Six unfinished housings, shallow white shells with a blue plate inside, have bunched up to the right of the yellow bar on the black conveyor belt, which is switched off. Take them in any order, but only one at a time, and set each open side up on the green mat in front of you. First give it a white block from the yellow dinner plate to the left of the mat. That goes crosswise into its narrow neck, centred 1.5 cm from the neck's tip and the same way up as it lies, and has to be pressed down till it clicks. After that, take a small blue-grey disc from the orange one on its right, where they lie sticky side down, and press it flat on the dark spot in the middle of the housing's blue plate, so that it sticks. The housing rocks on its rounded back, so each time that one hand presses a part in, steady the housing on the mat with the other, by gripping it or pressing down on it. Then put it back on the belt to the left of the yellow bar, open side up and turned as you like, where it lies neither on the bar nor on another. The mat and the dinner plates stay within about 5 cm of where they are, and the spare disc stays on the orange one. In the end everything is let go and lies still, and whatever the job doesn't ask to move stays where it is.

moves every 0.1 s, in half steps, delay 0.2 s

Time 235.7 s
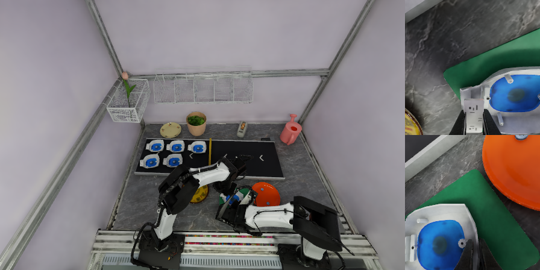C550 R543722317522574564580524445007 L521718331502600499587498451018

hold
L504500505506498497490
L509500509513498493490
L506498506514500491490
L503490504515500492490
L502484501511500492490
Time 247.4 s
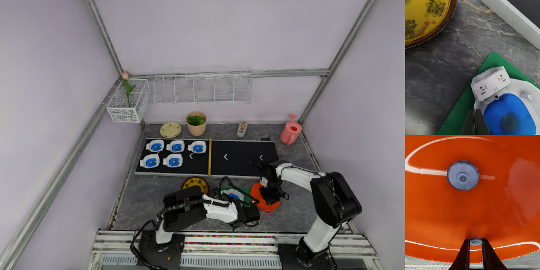C550 R579723317502596471600500508014 L521721321489576564583472548003

R499464493496500500506
R499430493 L500502500
R491414495497506501500
R479408505503512504500
R442428507505530503500
R409450508503546504500
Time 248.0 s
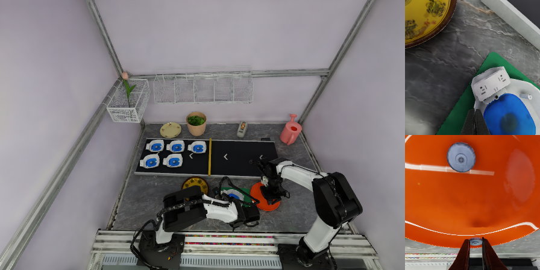C550 R578718317503595468600499507014 L521721321489576564583472548003

R363466514504566505500
R334476522504582505500
R322482527504584505500
R323484534508582507500
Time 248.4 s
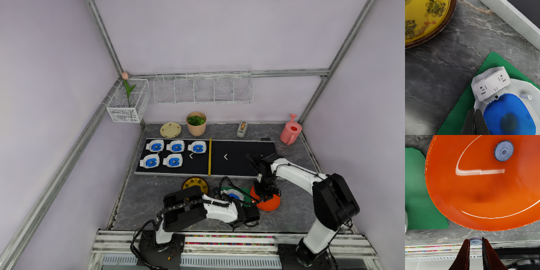C550 R565712318497595470599499488014 L521721321489576564583472548003

R359492530507566508500
R393498526507552508500
R439500520506534506500
R463496519506520506500
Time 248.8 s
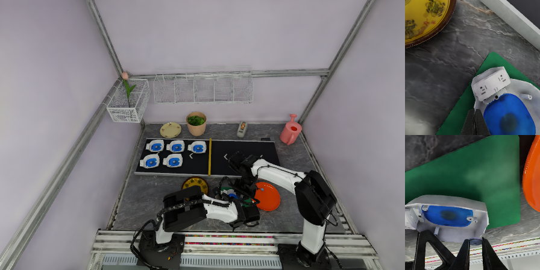C550 R540714320488596474590499457014 L521721321489576564583471548003

R475488516506512506500
R481484515506506506500
R482484513505502507500
R483482511505500507500
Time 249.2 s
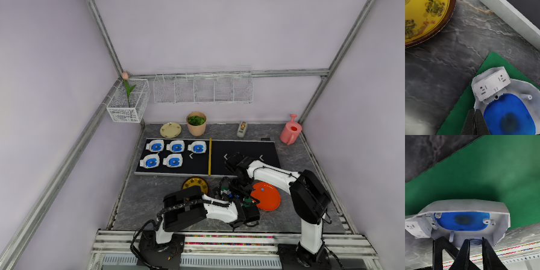C550 R537716321486596475585499447014 L521721321489576564583471548003

R483482511505500507500
R484482512506500506500
R485482510506500506500
R489486508504500505500
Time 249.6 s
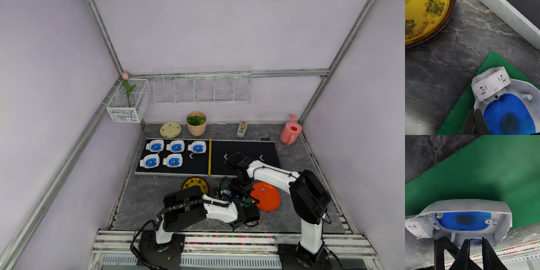C550 R536716321485596475584499446014 L521721321489576564583471548003

R494490503
R496492503
R499494502
R499494502
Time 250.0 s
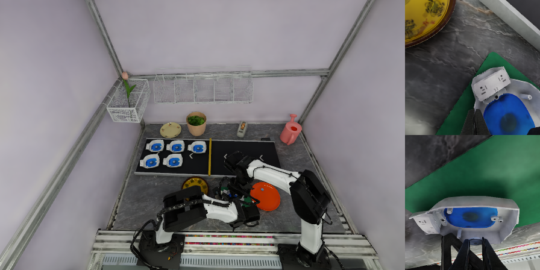C550 R535715322484596477584501446014 L521721321489576564583471548003

R500494500
R500494500
R500496500
R500496500
R500496500
R500496500
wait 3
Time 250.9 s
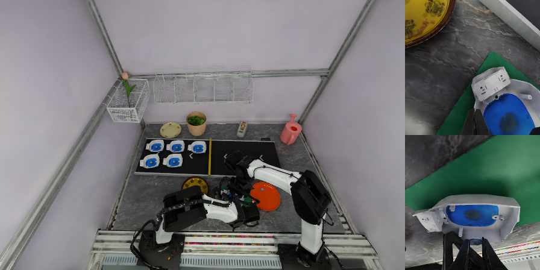C550 R534714322483596477584502446014 L521721321490576565583471548003

hold
R497516505501500494500
R493530510505500487500
R493540508502500488500
R499552506500500487500
R507550504498500487500
R512540504499500490500
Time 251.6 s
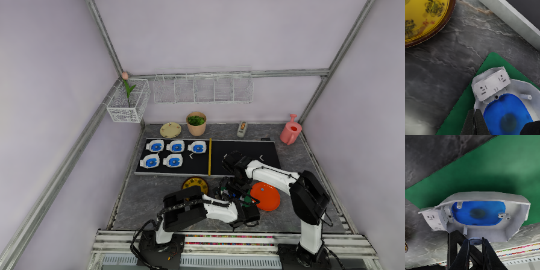C550 R532715323484596479585502447014 L521721321490576565583471548003

R511534501499500490500
R512532499498500492500
R515536497497500489500
R516538495497500489500
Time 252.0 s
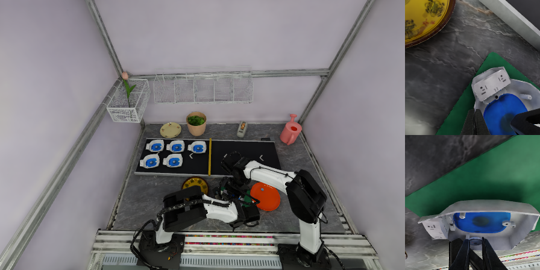C550 R532717323485597480584502446014 L521721321490576565583471548003

R517540493495500488500
R517540493495500488500
R517540493495500488500
R517538493495500488500
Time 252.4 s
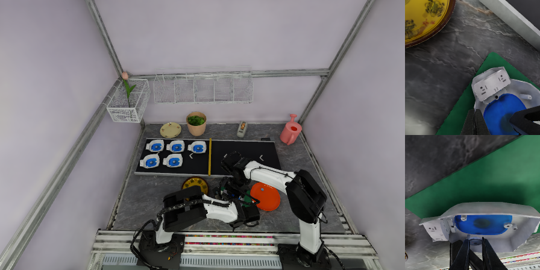C550 R532718324485597481584503446014 L521721321489576565583471548003

R518536492493500487500
R516536491492500489500
R516536491492500489500
R515532492494500490500
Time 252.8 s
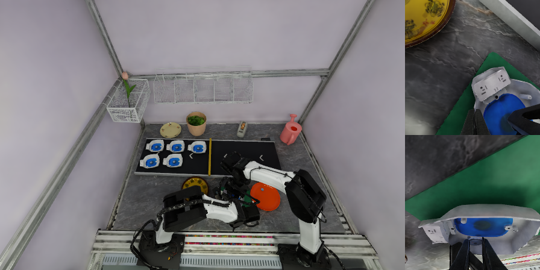C550 R532718324485597481584503446014 L521721321489576565583471548003

R515528492496500491500
R510518499
R504508502
R504508500
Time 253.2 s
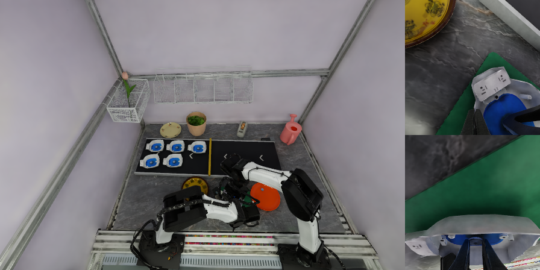C550 R533721323488597478584498446014 L521721321489576565583471548003

R504506500
R504506500
R504506500
R504504500
hold
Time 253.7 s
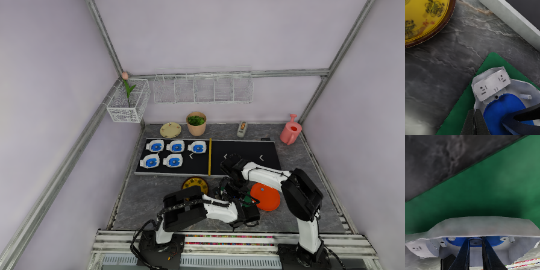C550 R533722323488597478584498446014 L521721321489576565583471548003

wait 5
R510516494497498494500
R518534487494498490500
R522542485493498487500
R527548483494498485500
R527548483494498485500
R527546483494498485500
R517530489494498490500
R508512493497498496500
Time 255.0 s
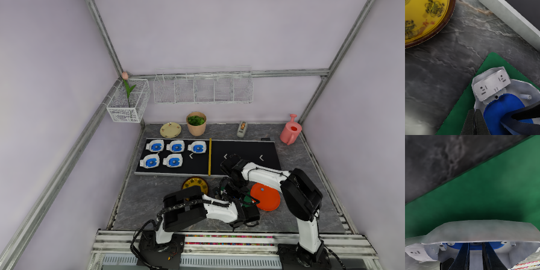C550 R533723323488597478584498446014 L521721321489576565583471548003

R505506496496500498500
R501500498498500499500
R501482498498500499517
R502464496498498499517
R501422498497500501511
R493380501
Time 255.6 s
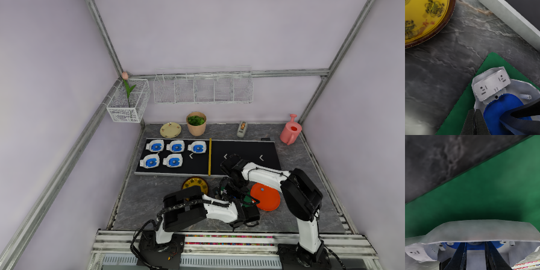C550 R534722323490597478584497447025 L521721321489575565583471548003

R497376505503498506500
R510388503507498508500
R555418500510498503500 L498498499
R587438506513498500500 L498496499
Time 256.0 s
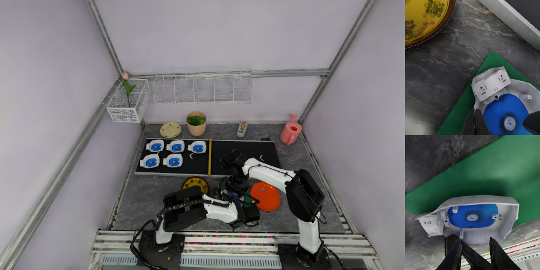C550 R534712323492597478584495447031 L521721321489575565583471548003

R637448512520498497500 L498462499
R666450517525496495500 L498430499
R669450519528496495500 L495394504
R658450524530496496500 L501362514503498495497
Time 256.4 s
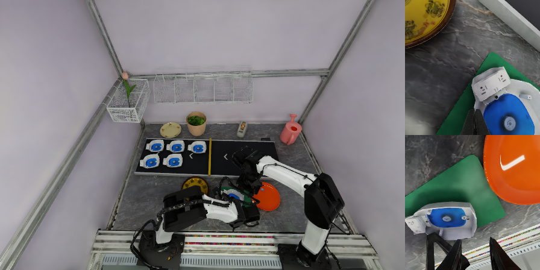C550 R555705324496599483582494443031 L520721320487577563584474548003

R616460522526494498500 L490368547511490488497
R582470517521492500500 L467394573513482489497
R538478514515490501500 L421430608513470493497
R509482512513490505500 L400448630514462496497
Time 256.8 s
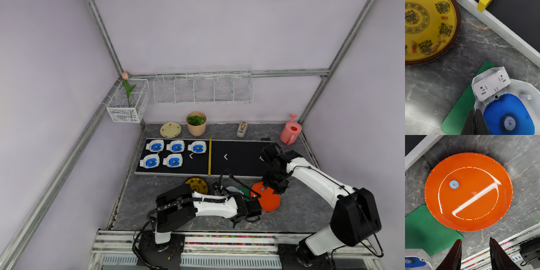C550 R579700326501600493579495439031 L516708323483578560581477553003

R495482513512492507500 L386454643515458494497
R492482511511494508500 L390452650518458492497
R491480513511494508500 L396452651521460491497
R489480512511496508500 L401452653523460492497
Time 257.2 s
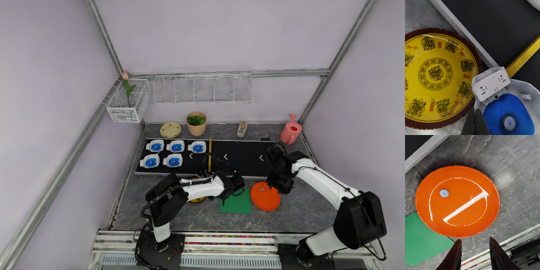C550 R581700325503600494580494441031 L498708340466578552568481571003

R490482510510496507500 L426464637524468490497
R491488509507498508500 L449480625524474493497
R492494507503500506500 L478492588523488494497
R493498505 L498494563522496496497
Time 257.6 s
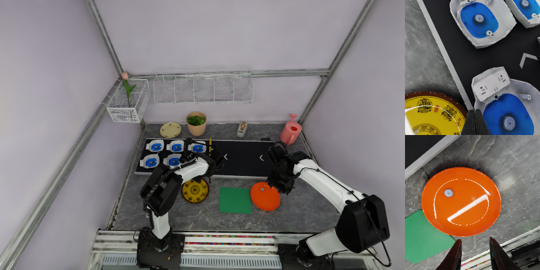C550 R581699326501600498582498442031 L478709359455578543548481586003

R496498503 L510478549523500494497
L512472541522500496497
L509468534520500497497
L505468532519498499497
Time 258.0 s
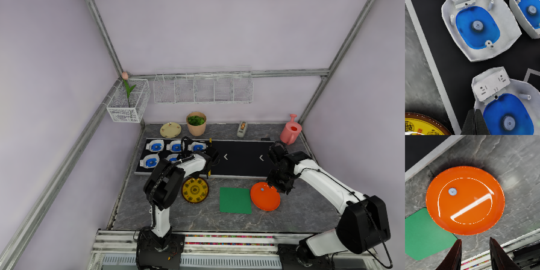C550 R580698327499600498582500443031 L475713364454578542544480587003

L505466532519498499497
L505466532519498499497
L504466530519498499497
L504468527516498500497
